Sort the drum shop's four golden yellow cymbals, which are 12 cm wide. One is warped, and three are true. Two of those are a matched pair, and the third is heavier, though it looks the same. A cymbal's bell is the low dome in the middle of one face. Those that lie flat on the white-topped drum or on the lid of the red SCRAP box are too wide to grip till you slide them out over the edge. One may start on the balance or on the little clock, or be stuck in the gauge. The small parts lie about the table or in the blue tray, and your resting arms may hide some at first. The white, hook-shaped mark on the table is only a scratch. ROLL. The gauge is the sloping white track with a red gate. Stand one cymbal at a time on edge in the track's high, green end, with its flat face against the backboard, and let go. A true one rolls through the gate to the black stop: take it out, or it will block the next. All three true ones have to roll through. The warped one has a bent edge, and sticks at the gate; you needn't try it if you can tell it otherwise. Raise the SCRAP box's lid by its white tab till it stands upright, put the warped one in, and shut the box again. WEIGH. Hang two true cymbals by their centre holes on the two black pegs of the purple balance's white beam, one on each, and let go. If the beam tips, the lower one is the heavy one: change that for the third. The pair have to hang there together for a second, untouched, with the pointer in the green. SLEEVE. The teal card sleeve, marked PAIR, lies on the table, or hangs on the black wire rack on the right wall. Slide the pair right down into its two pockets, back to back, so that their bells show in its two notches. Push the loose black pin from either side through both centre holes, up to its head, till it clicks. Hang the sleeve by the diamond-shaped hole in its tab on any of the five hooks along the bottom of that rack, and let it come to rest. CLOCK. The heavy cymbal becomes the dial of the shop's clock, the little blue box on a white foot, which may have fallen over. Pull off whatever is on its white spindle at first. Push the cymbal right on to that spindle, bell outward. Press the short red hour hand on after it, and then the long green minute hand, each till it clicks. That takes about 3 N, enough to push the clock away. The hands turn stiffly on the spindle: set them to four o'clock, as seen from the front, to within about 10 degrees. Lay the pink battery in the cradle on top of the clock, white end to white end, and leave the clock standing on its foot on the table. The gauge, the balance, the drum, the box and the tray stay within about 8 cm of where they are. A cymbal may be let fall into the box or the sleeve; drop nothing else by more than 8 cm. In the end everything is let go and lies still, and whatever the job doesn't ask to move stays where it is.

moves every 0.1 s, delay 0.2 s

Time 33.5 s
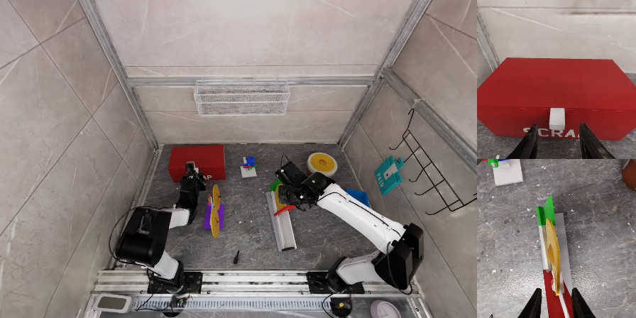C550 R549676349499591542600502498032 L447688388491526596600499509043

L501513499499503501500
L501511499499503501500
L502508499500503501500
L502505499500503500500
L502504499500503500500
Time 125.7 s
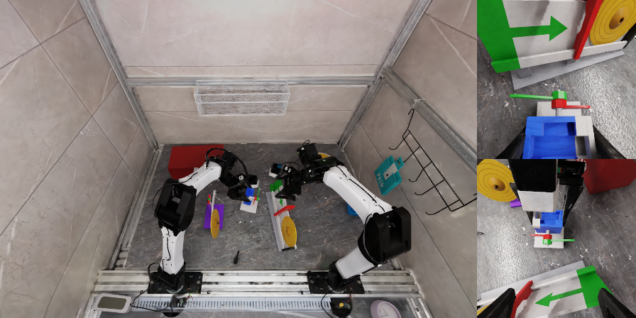C550 R540675359439578513520499598088 L512693360571568482476499403056

L502500499
L501503499
L500503500
L499504500
L499504500
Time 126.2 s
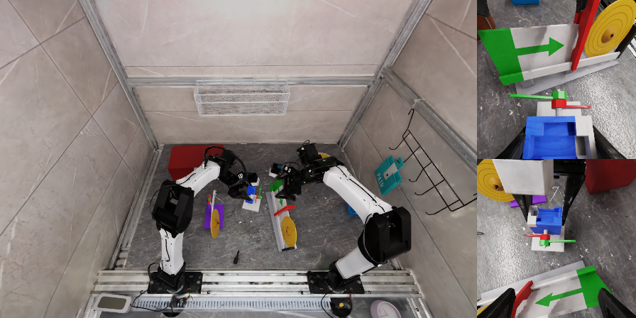C550 R540675359439578513520499598088 L513690359574565481475500403056

L500504500
L499504499
L499504499
L499504499
L500502500
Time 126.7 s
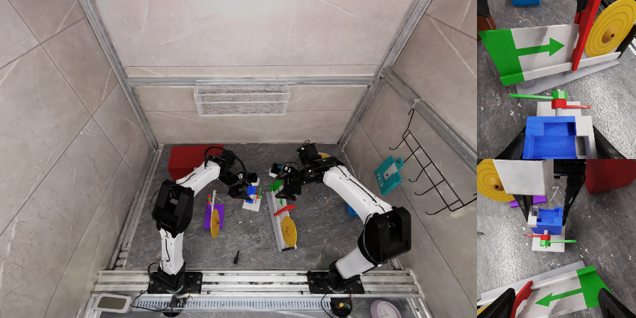C550 R540675359439578513520499598088 L513690359574565481475500403056

hold
hold
L502496507504499497490
R500499500 L504491514508497494490
R496496502498503504490 L502481518513495489490
R493492504497506508490 L499469520517492484490
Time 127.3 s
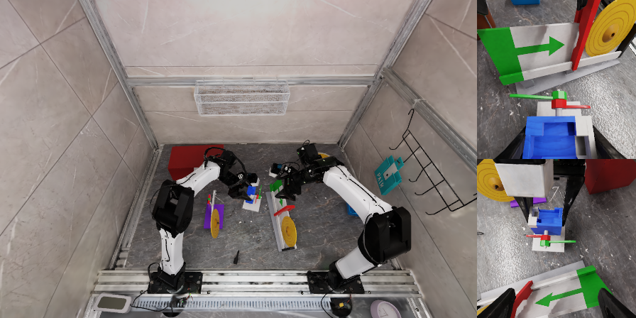C550 R540675359439578513520499598088 L514691360575564482475503403056

R488487506493509513480 L496457520520490480490
R485483508491512517485 L495449521523490478490
R484479510488514520478 L496447521524490478490
R483478511487514521486 L497447521524490478490
R482477511485513522479 L496448520524490478490
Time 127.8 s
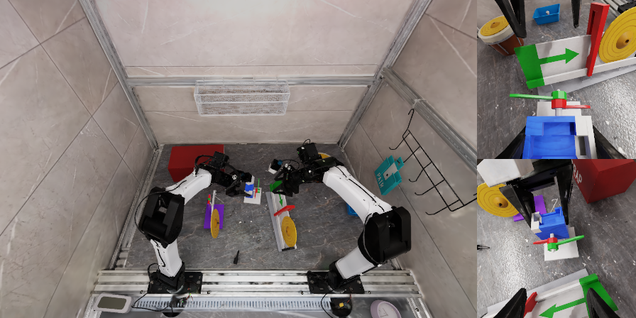C550 R535672361430570513528509596057 L511683364586551502488525404056

R484478511485512521486 L495449519524490479490
R489482510488509517492 L496455518520492483490
R490484509487508516500 L496461515518493486490
R490484509488507515500 L495467512515493488490
R491485509488506514500 L493474508513494490490
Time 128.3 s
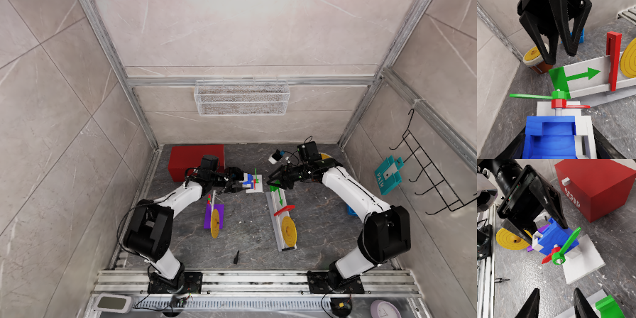C550 R530666363417555513534531589036 L510672367593531518503544410056

R494488508491505510500 L494476508510494492490
R495490508492504509500 L495478509509495494490
R495490508493503508500 L496481508508496495490
R495491508493503508500 L496485507506496496490
R494491508493503508500 L495488506505496497490
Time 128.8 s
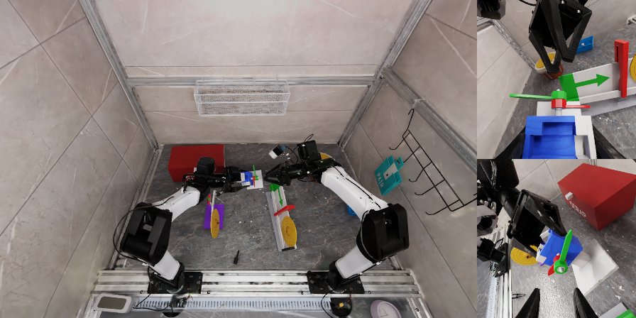C550 R526662364412546511533545583036 L508670367594524523509548413056

R496491507495502507500 L495488507505496498490
R497493507496502505500 L496487507506496498490
R497496506496501504500 L496486508506496498490
R498497506498501503500 L497486507506496498490
R499496505 L497486508506496498490
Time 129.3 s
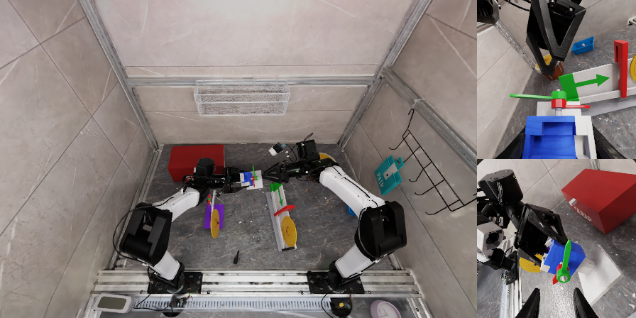C550 R525661365409541509531553579036 L508671366595523523509548413056

R500495505 L497486508506496498490
R500495505 L497487508505496498490
R501496504 L497492507503497499490
R501496504 L498496505502497500490
R500497504 L499499503
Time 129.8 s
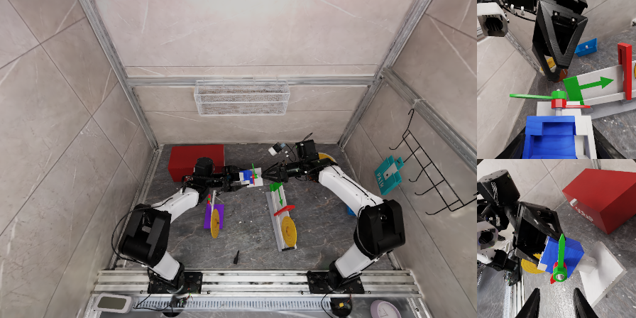C550 R524661366408539508531555578036 L508668367595520525512551415056

R501497503
R501498503
R501498502
R501498502
hold
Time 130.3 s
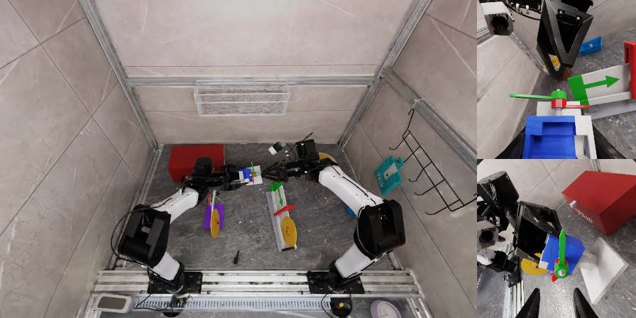C550 R524661366408539509531555578036 L507667368594520528514552416056

hold
hold
hold
hold
hold
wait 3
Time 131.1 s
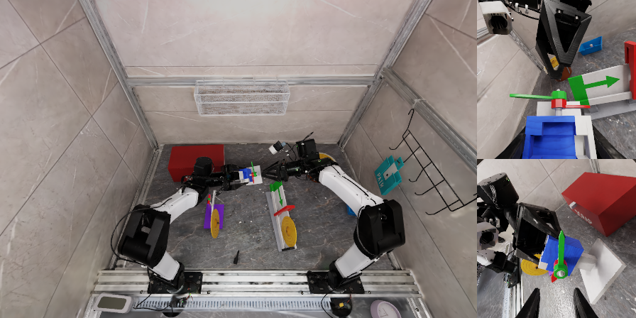C550 R524660367408538509531555578036 L507667368594520528514552416056

R498500502
R496499504501500501500
R491503506500500502500
R487506506
R483508504
R480510500
R482509497500499500500
R486511497
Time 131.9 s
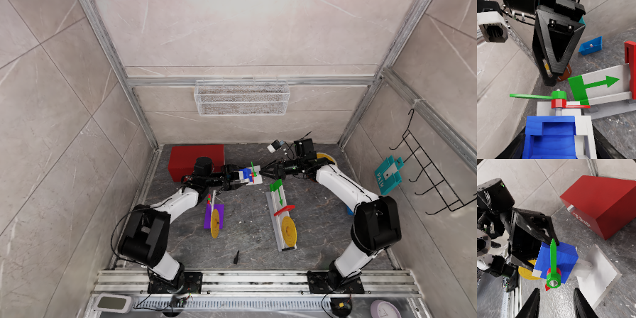C550 R521661370407536509530556578036 L507667368594520528514552416056

R492513498
R495514498498501497500
R497514498498501497500
R498513498498501497500
R498512498499501497500
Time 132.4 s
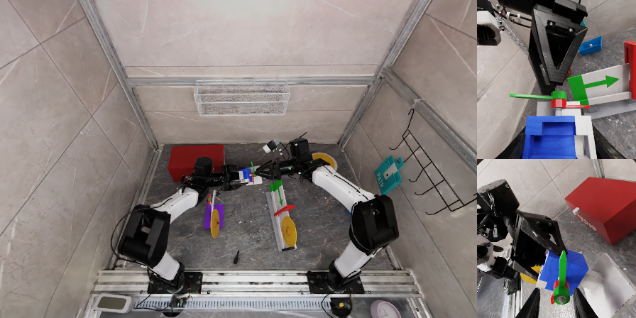C550 R518661369407535508528556578036 L507667368594520528514552416056

R498511498499501497500
R498510498499501498464
R499508499499501498464
R499504498499500500484
R500502499500500500484
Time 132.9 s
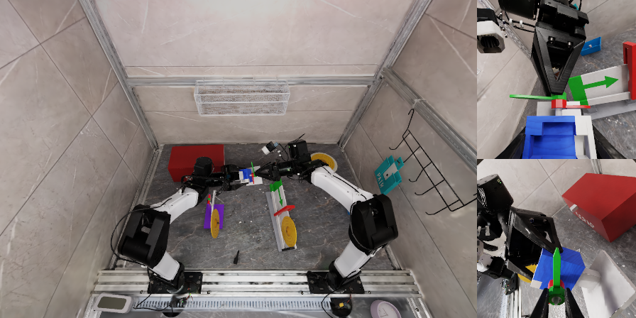C550 R517663369407537509530556577017 L507667368594521527513551415056

R500502499499500500484 L500498501
L500498501
L500498501
L501498501
R500501498 L501498501
R502501498 L500498501
R504501498 L500498502
R507500497 L500498501
R510499497 L501498501
R513498497 L500498501
R514497494499498499490 L500498501
R518496493 L500498501
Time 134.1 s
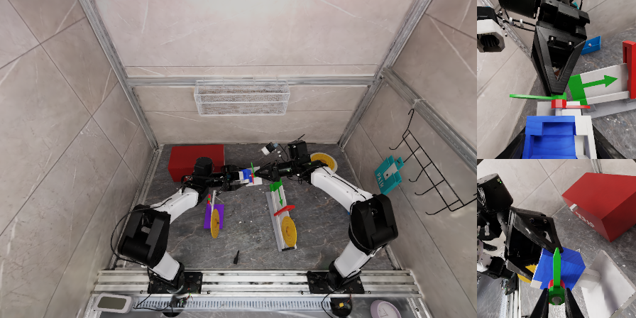C550 R517664369407537509529556578017 L507668368594521527513551415056

R520495494 L499498502
R519494496 L498498503
R519494498 L497499505
R519494499498502498490 L496499505
R519494499498502498490 L497499505
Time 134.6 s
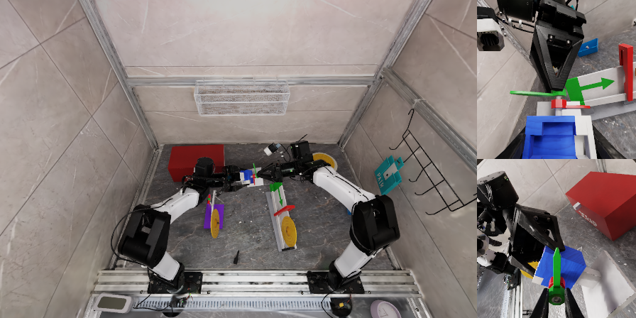C550 R520663368407536506526555579017 L508667367595521525512551415056

R518495500498502498490 L497499505
R514492500
R511486503504501500490 L503506496496502501490
R509484504506501501490 L504507494495502501490
R507482505507501502490 L504507495495502501490
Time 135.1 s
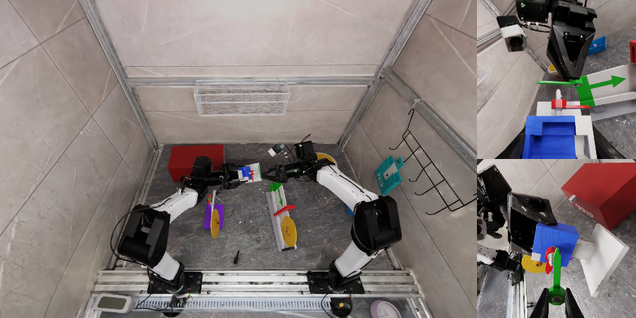C550 R524665367408539505530560574017 L506665370594518530515556418056

R505482505507500502490 L503507495495502501490
R505482504507500502490 L502506496496502501490
R505482504507500502490 L502504497497502500490
R505482504507500502490 L502502497
R504482503506500502490 L502501498
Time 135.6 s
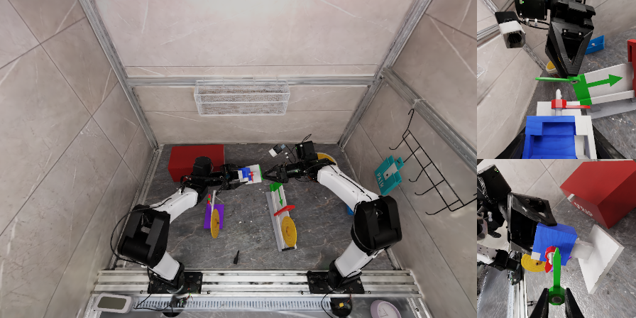C550 R525665367408539506530560574017 L506667369594520529515553416056

R502484501505500502490 L502501498
R500489499503499501490
R499495499
hold
R499502499
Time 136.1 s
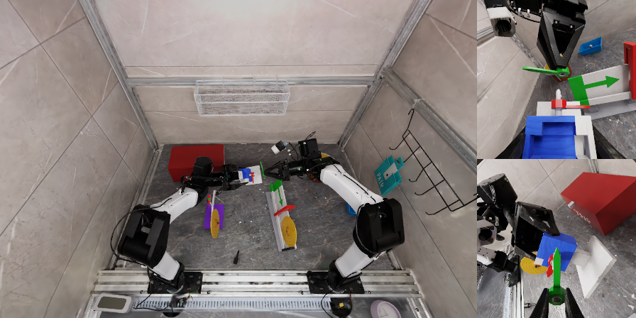C550 R526660368408538509530555578017 L507667368594520527513552416056

R499503499
R499503499
R499503500
R499503500
R500503500
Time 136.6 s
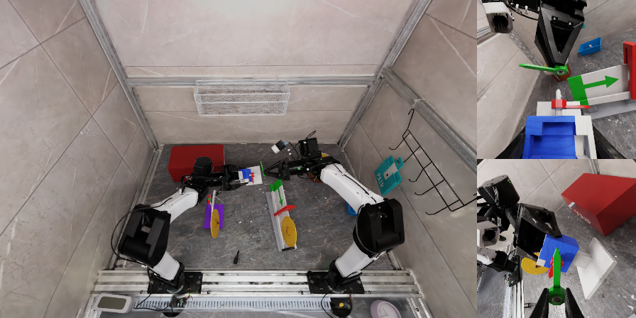C550 R526660368408538509530555578017 L507667368594520527513552415056

R500503500
R500503501
R500503501
R500503501
R500502501
hold
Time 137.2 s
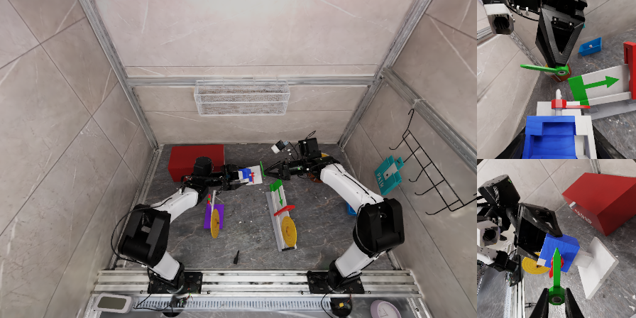C550 R526660368408537508529556577017 L507667368594520527513552416056

hold
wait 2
R506503500502502497490
R512506499503503494490
R526511501504507490490
R538515502505510487490
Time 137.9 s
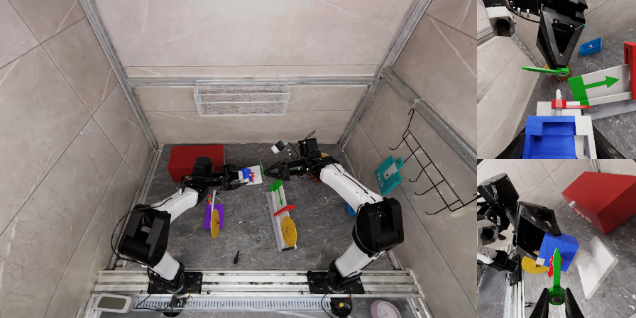C550 R527661368408538508530556578017 L507667368594520527513552416056

R538514501505510487490
R538519499503510487490
R537525499500510486490
R540532499498511485490
R532526499498509487490
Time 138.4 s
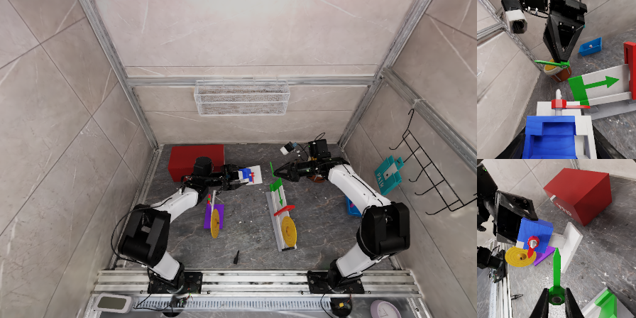C550 R540666370415548519544549575017 L507667368594520527513552416056

R531527497498508487490
R532528496497508486490
R537533495496509485490
R532528495496508486490
R531530493495508485490
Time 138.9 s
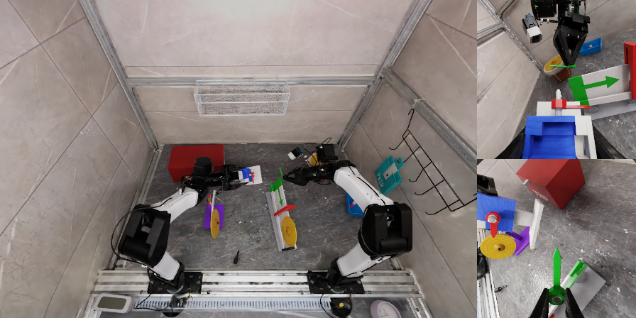C550 R552676371424560525558545568017 L507667368594520527513552416056

R532533491494508484490
R536539490492509483490
R529531491494507486490
R529531490493506485490
R530535488491506483490
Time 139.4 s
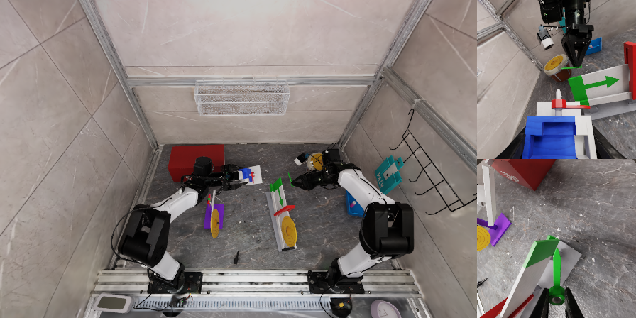C550 R563686370437572528570539559017 L507667368594520527513552416056

R531539486490507482490
R533544482487508479490
R534546480486507477490
R528537483488506481490
R526536481487505479490
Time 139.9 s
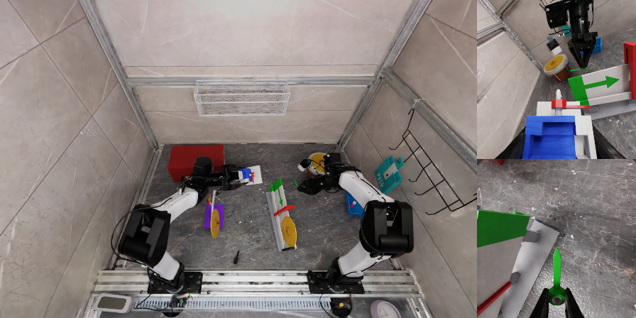C550 R571695368450583526579531552017 L507667368594520527513552416056

R524534479487504478490
R520529480488503480490
R517528479487502479490
R515525480486501479490
R514522482487501480490
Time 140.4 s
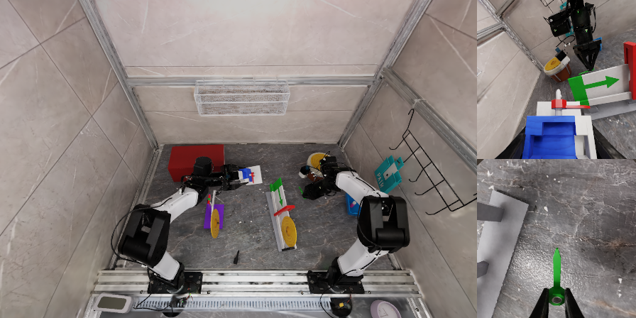C550 R578706365472594517587518547017 L507667368594520527513552416056

R510516487489500480490
R506509493491499481490
R504506496493499483490
R504505497495500487490
R504504496495501489490
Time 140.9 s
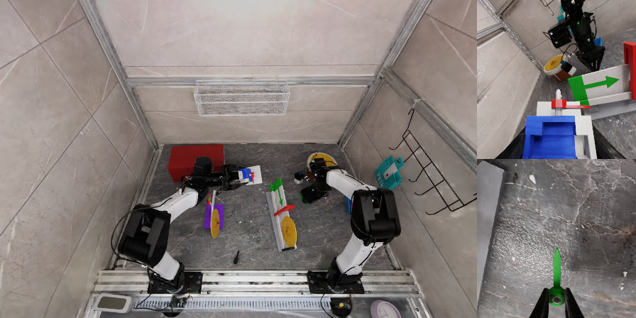C550 R578712363489599505586507550017 L507667368594520527513552416056

R503502497496501491490
R501502498497500493490
R502502496497501494490
R504502494497501494490
R505501494498502495490
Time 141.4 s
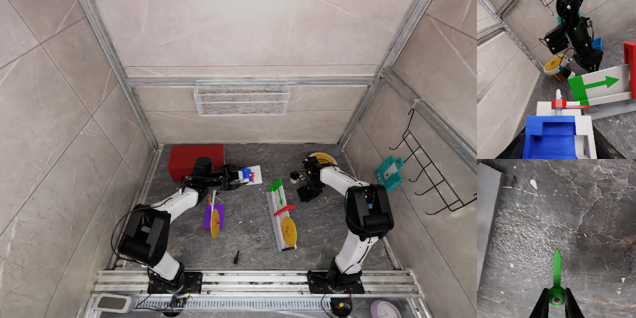C550 R577712364494600503586504551017 L507667368594520527513552416056

R505501494498502495490
R505501494498502495490
R505501494498502495490
R504501494498501496490
R503500495498501497490
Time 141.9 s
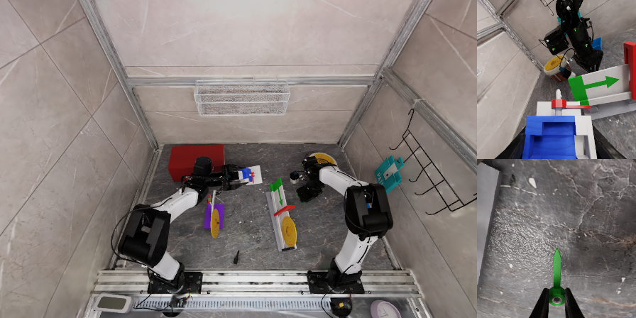C550 R577713364496600502586503551017 L507667368594520527513552416056

R502500497
R501500498
hold
hold
hold
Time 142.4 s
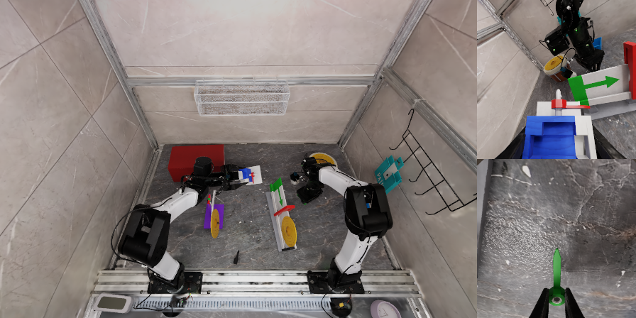C550 R578713362499600500587501550017 L507667368594520527513552416056

R499502503501500500490
R499503505502500500490
R499509505
R499514505
R500518502500500499490
R500520498
R500516497
R500512497499500500490
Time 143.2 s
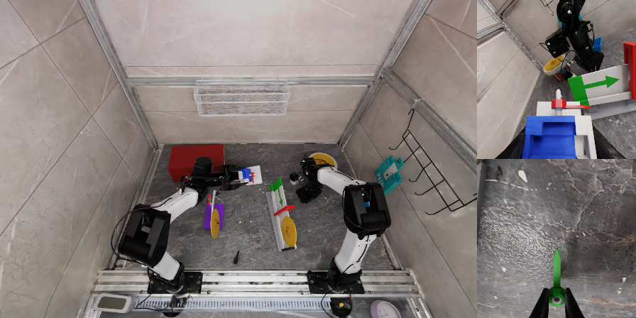C550 R578716363500600501587500550017 L507667368594520527513552416056

R501508499
R501507499
R501506499
R501506499
R501505498
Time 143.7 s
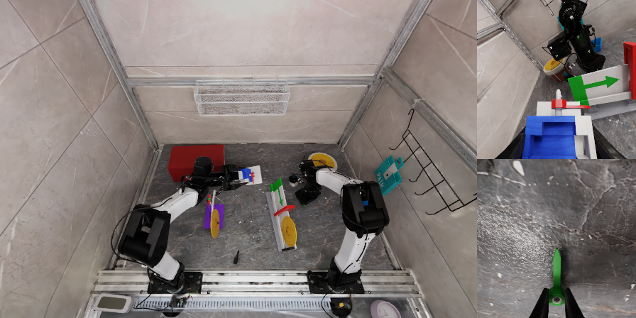C550 R578718363500600500587500550017 L507667368594520527513552416056

R501505498
R501503498499500500518
R500501500500500500518
R500500500500500500515
hold
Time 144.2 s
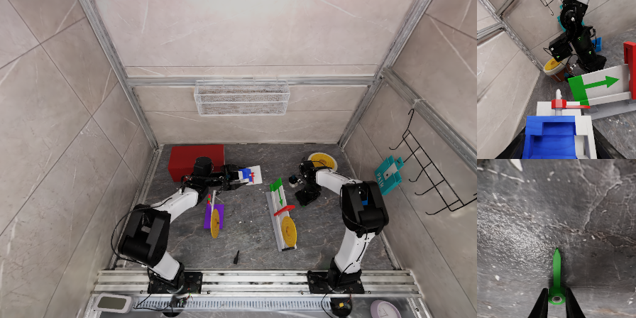C550 R578719363500600500587500550034 L507667368594520527513552416056

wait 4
R500500498
R501500497499500500500
R501495494497500499500
R502489491496500499500
R501479495498500500500
R500470502
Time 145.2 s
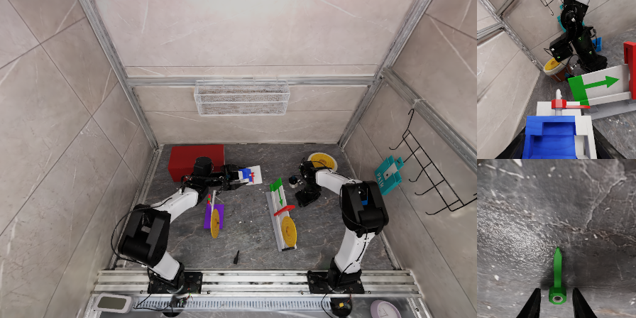C550 R578719361501600497587501550034 L507667368594520527513552416056

R498468509504500501500
R498470511506500501500
R499478507505500500500
R499483505503500500500
R499486505503500500500
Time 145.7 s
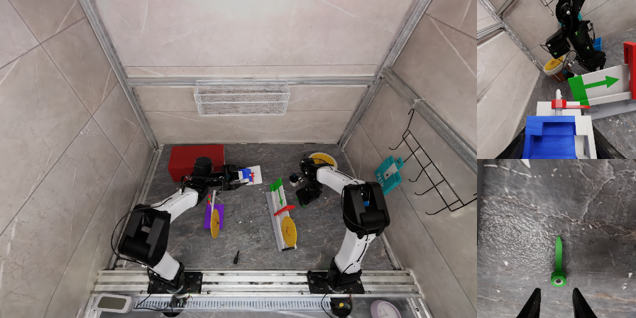C550 R578714361501600497587501550034 L507667368594520527513552416056

R500486505503500500500
R499487505503500500500
R500487505503500500500
R500488505504500501500
R500491503
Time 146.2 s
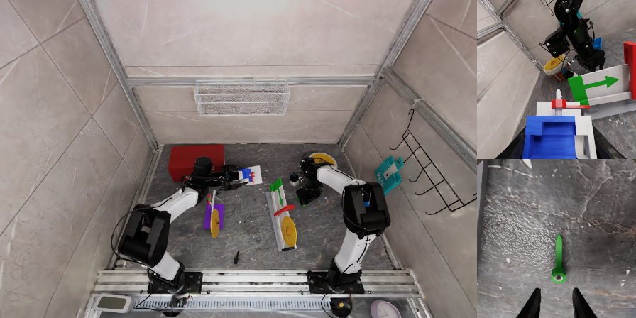C550 R578713362501600497587501550034 L507667368594520527513552416056

R500495501
hold
R499502500
R499502500
hold
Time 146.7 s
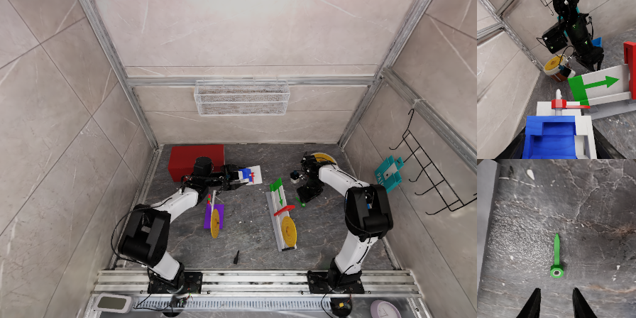C550 R578710363500600501587500550034 L507667368594520527514552416056

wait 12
R498498502501502502500 L499490499501502496490
R495494504502504505500 L499480497502504491490
R488481506506506510500 L493479497502504489490
R480468508510508515500 L488482497501503489490
R480465508511507514500 L487487498500502491490
R476458507512506515500 L490491499500501494490
R472459504510505516500 L495493499500501496490
R468457502510505517500 L495497499
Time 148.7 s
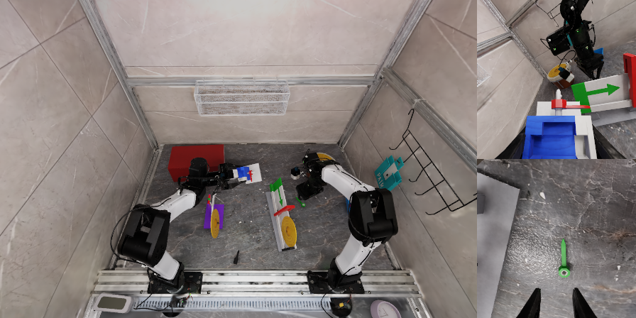C550 R574704364491599508589505545034 L504663368596511526517550415056

R473463502508503514500 L495498500
R470461501509502514500 L496499500
R469459501508502515500 L497498500
R464454499509502517500 L497498500
R469458500508501515500 L497499500
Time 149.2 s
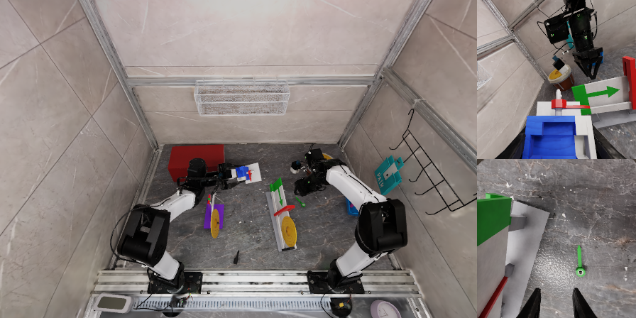C550 R567693364478596517590513541034 L504662368596509525518550415056

R468457499507501516500 L497499500
R467457499507500517500 L498499500
R463454498507499518500
R467458498506499516500
R466456499506498517500
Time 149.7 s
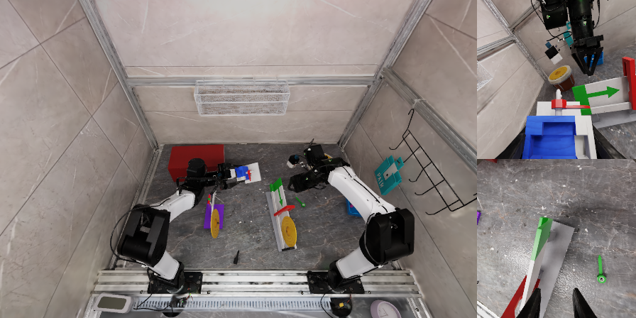C550 R556682364464590524588524541034 L503662368596508525518550415056

R464456499506498519500
R460453498506497520500
R465457498506497518500
R464455500506495520500
R462455500505494521500
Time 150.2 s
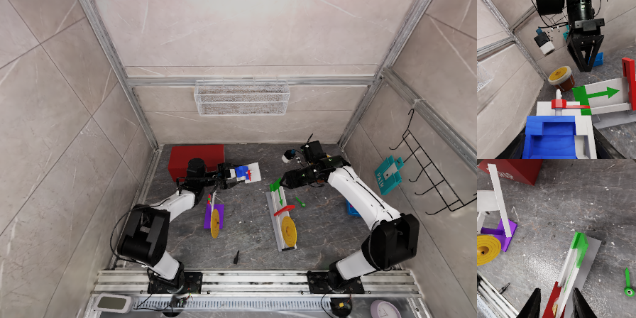C550 R544670362448581526581538544034 L503662368597508525518550415056

R459453500505493522500
R454455502503492524500
R455461503501491524500
R460468505500491523500
R464476506499492520500
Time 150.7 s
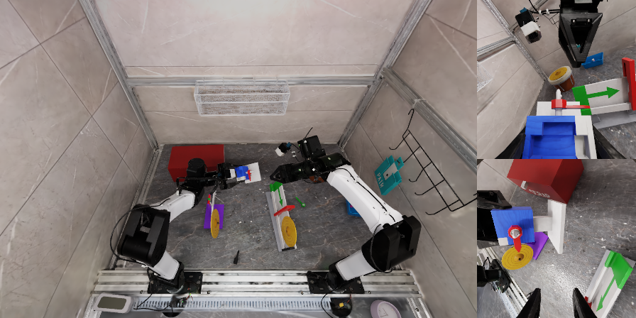C550 R532658363430568524569554549034 L503662368597508525518550415056

R468480507499492518500
R471481507500492516500
R475482506500493514500
R479482505501494513500
R483484504502495510500
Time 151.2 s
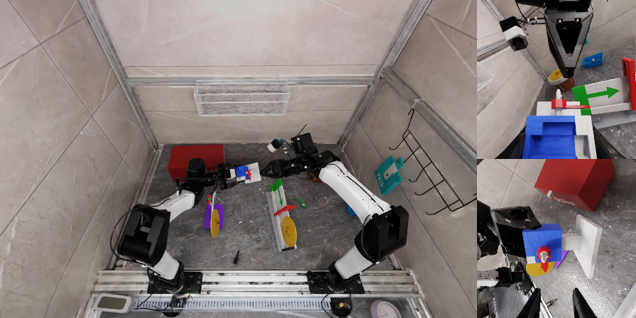C550 R522657365419557515556567549034 L503662368597508525518550415056

R485487504502495508500
R487490504501496507500
R488492504501496506500
R489491503502496506500
R491489502503497505500
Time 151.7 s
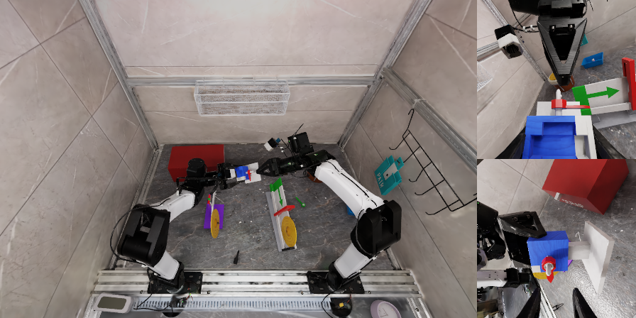C550 R520657367416553512552571548034 L503662368597508525518550415056

R491487501503497505500
R492487501504497505500
R492487501504497505500
R492487501504497505500
R494489500503497504500
